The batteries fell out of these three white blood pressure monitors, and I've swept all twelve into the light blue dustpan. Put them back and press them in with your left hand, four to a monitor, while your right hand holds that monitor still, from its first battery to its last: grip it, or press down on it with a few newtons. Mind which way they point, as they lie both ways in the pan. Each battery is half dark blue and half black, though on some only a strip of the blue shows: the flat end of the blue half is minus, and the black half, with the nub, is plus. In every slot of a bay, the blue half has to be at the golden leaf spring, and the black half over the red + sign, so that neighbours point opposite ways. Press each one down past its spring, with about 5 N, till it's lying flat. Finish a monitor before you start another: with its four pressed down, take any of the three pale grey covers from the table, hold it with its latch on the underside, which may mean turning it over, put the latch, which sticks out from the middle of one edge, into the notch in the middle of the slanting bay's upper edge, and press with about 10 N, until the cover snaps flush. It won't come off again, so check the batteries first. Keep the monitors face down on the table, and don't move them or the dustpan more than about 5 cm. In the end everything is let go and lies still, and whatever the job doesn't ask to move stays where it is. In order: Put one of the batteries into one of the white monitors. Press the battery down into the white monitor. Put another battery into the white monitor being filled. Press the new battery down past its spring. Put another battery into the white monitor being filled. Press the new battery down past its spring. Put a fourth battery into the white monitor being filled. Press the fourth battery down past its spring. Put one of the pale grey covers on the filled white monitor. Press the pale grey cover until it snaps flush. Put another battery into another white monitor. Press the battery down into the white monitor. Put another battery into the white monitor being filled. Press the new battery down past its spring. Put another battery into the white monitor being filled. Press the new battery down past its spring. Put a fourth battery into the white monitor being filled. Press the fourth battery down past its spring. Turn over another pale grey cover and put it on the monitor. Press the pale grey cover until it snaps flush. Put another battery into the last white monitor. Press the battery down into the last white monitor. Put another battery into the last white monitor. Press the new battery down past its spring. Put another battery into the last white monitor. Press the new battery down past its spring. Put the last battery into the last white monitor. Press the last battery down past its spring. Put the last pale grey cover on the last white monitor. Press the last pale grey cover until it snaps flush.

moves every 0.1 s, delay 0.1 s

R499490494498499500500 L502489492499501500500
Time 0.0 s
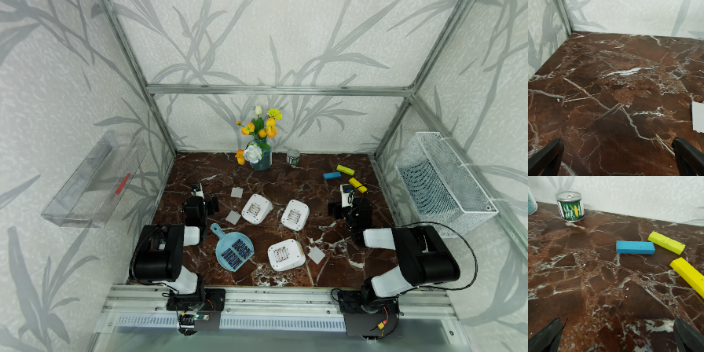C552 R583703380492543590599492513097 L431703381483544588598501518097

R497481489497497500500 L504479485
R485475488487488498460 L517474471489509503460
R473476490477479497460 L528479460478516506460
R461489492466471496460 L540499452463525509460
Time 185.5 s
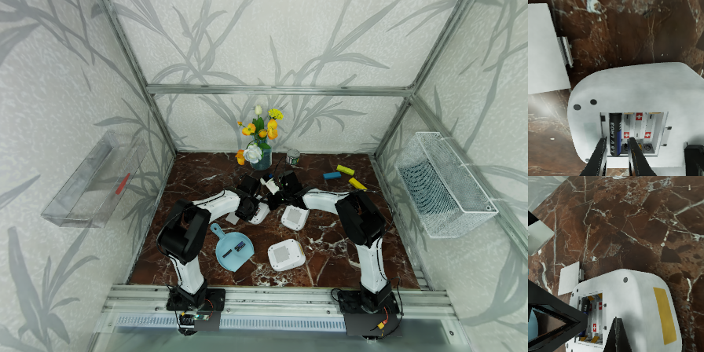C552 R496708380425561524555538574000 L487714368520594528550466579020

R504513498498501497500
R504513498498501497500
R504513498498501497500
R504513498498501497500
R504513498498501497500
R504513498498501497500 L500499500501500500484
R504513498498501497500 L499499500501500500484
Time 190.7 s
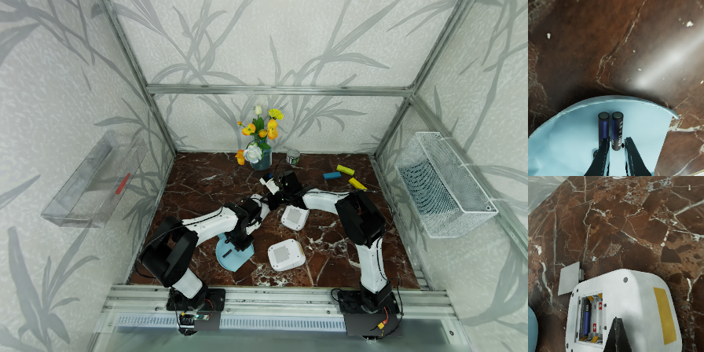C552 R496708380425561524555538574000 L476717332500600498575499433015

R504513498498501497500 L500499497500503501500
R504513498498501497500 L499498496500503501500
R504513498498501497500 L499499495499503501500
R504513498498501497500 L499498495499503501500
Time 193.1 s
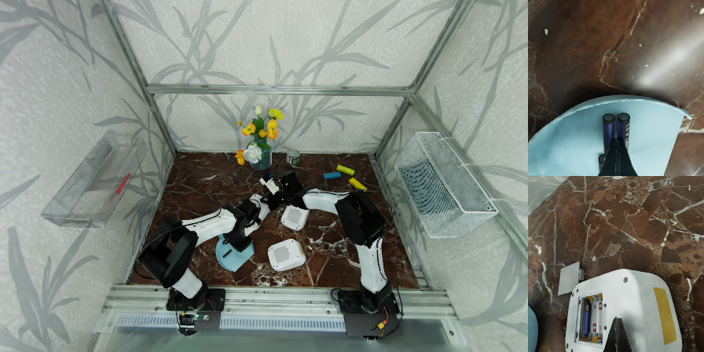C552 R496708380425561524555538574000 L475719332499600499572500431000

R504513498498501497500
R504513498498501497500
R504513498498501497500
R504513498498501497500 L501502501
R504513498498501497500 L502505502
R504513498498501497500 L502505502
R504513498498501497500 L501504501
R504513498498501497500 L500504499
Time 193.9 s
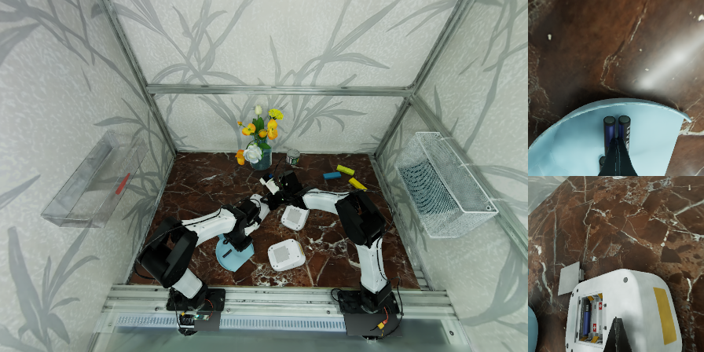C552 R496708380425561524555538574000 L475719333500600500572500431000

R504513498498501497500 L500504499
R504513498498501497500 L500504499
R504513498498501497500 L500504499
R504513498498501497500 L500504499
R504513498498501497500 L500502499
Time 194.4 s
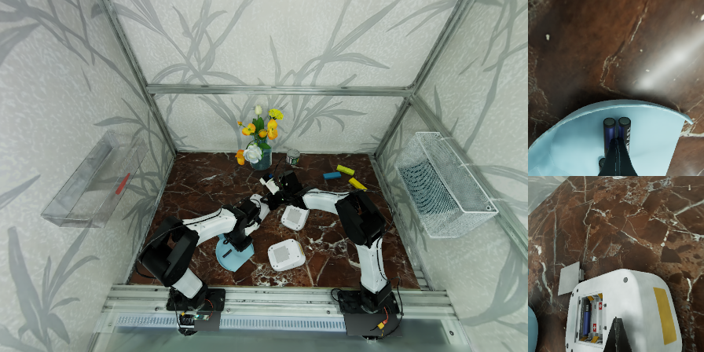C552 R496708380425561524555538574000 L475719333500600499572500431000

R504513498498501497500
R504513498498501497500 L501501499
R504513498498501497500
R504513498498501497500
R504513498498501497500
R504513498498501497500 L500501499499500500514
R504513498498501497500 L500501499499500500512
R504513498498501497500 L500501499499500500509
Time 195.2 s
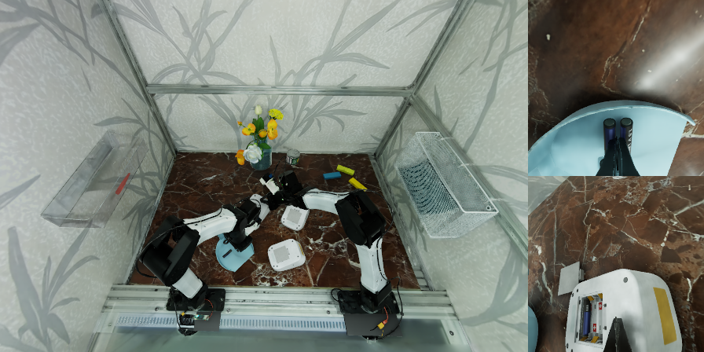C552 R496708380425561524555538574000 L475719333499600499572500431008

R504513498498501497500 L500502499
R504513498498501497500 L500502499
R504513498498501497500 L500502499
R504513498498501497500 L500493498
R504513498498501497500 L500483498
R504513498498501497500 L503486497
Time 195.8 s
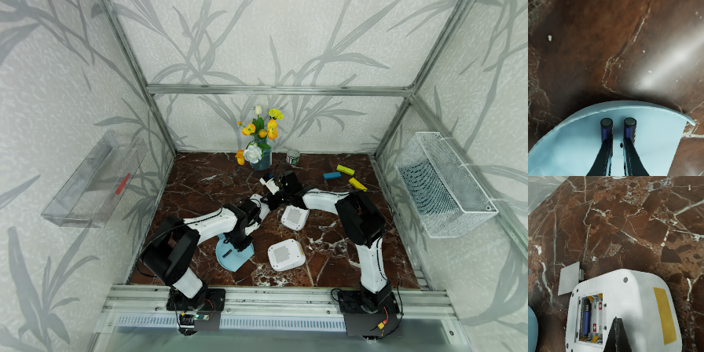C552 R496708380425561524555538574000 L475719333499600499572500431012

R504513498498501497500 L507490498
R504513498498501497500 L508494498
R504513498498501497500 L507495498
R504513498498501497500 L505495499
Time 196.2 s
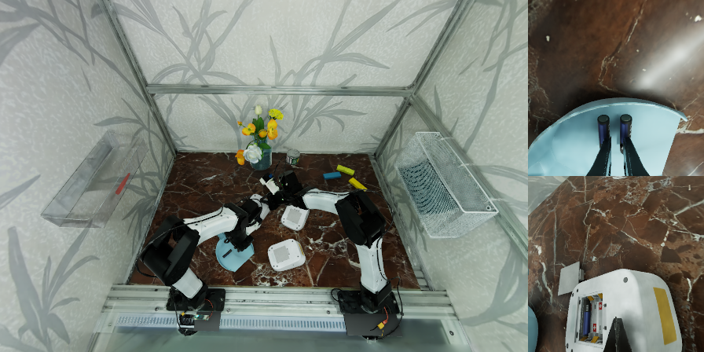C552 R496708380425561524555538574000 L476718332498600498572500431012

R504513498498501497500 L504495500
R504513498498501497500 L504495500
R504513498498501497500 L504495500
R504513498498501497500 L503495500
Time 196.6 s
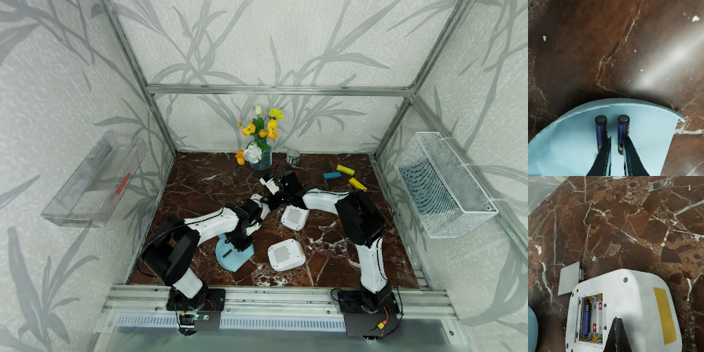C552 R496708380425561524555538574000 L476718332498600498572500431012

R504513498498501497500 L503495501
R504513498498501497500 L503495501
R504513498498501497500 L502495501
R504513498498501497500 L501496501
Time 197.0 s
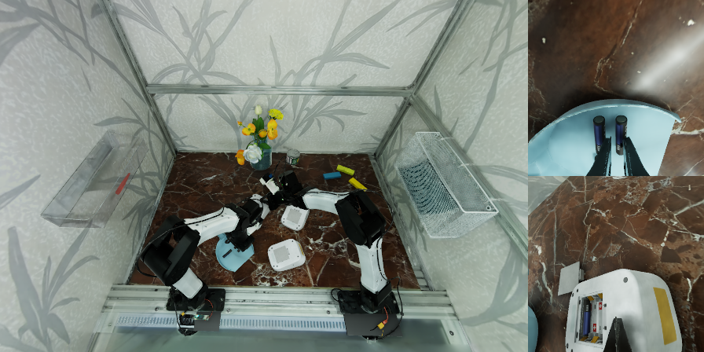C552 R496708380425561524555538574000 L477718332499600498573500431012

R504513498498501497500 L500497501
R504513498498501497500 L500497501
R504513498498501497500 L500498501
R504513498498501497500
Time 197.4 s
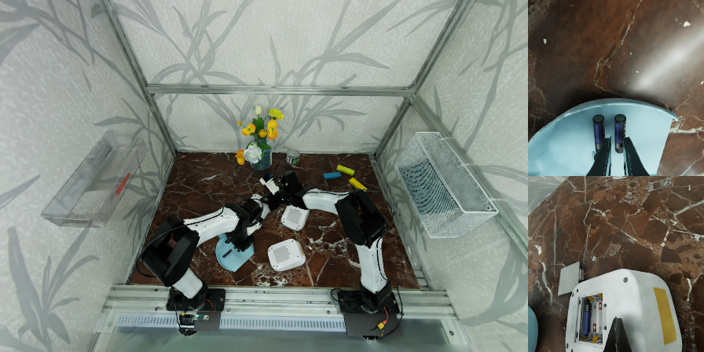C552 R496708380425561524555538574000 L477717332499600499573500431012

R504513498498501497500
R504513498498501497500
R504513498498501497500
R504513498498501497500 L497503500501501500488
R504513498498501497500 L495506500501501500488
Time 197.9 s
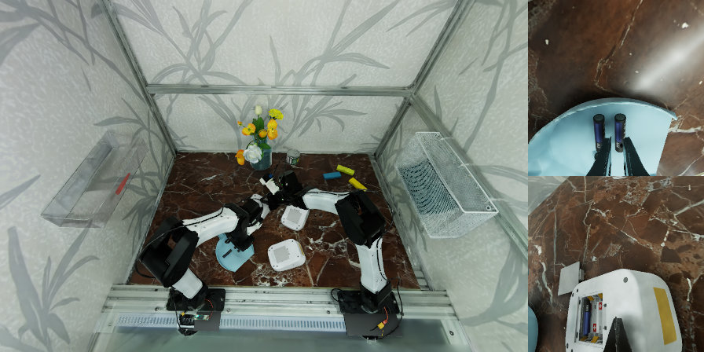C552 R496708380425561524555538574000 L477717332499600499573500431007

R504513498498501497500 L495506499
R504513498498501497500 L494507498
R504513498498501497500 L495506499
R504513498498501497500 L495505499
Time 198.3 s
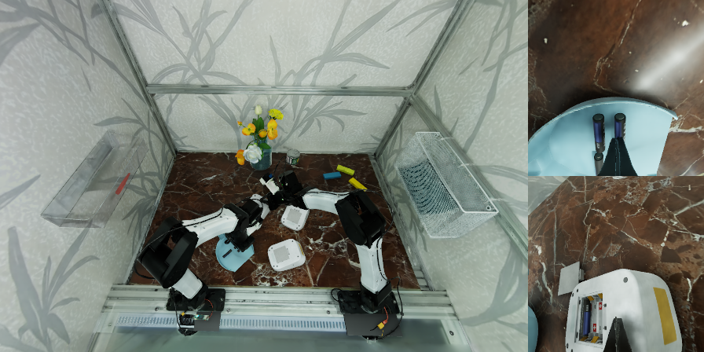C552 R496708380425561524555538574000 L477717332500600499572500431000

R504513498498501497500 L495505499
R504513498498501497500 L495505499
R504513498498501497500 L496504499
R504513498498501497500 L498502500
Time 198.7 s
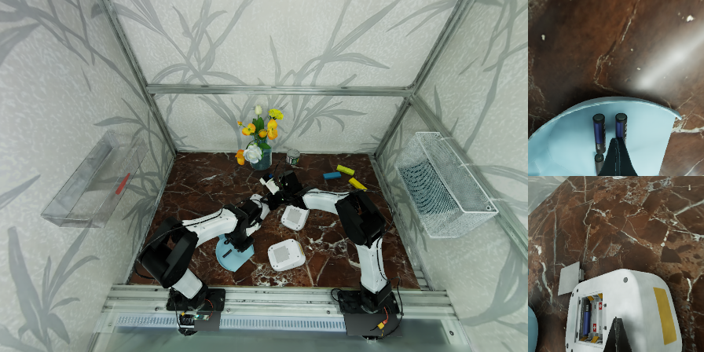C552 R496708380425561524555538574000 L476718331499600499572500431000

R504513498498501497500
R504513498498501497500
R504513498498501497500
R504513498498501497500
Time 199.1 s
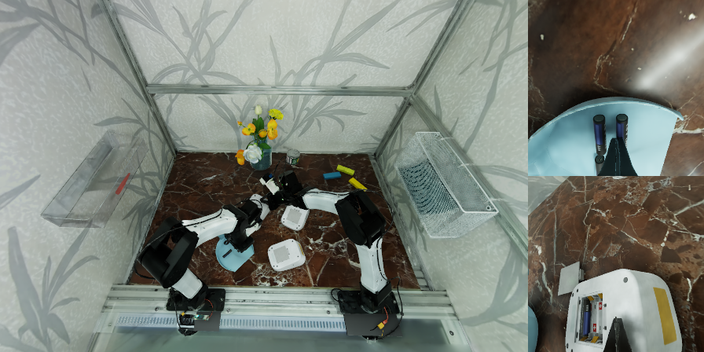C552 R496708380425561524555538574000 L476718332499600499572500430000

R504513498498501497500
R504513498498501497500 L498503499
R504513498498501497500 L498505499
R504513498498501497500 L498505499
R504513498498501497500 L500503500
R504513498498501497500
R504513498498501497500
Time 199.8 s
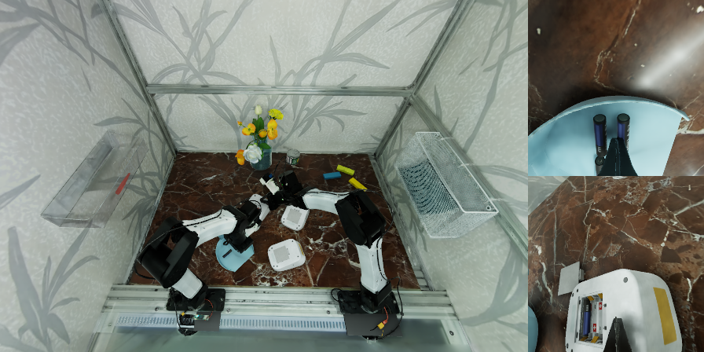C552 R496708380425561524555538574000 L475719331499600499572500431000

R504513498498501497500
R504513498498501497500
R504513498498501497500
R504513498498501497500
R504513498498501497500
R504513498498501497500
R504513498498501497500
R504513498498501497500
R504513498498501497500
R504513498498501497500 L501501500499500500514
R504513498498501497500 L501501499499500500512
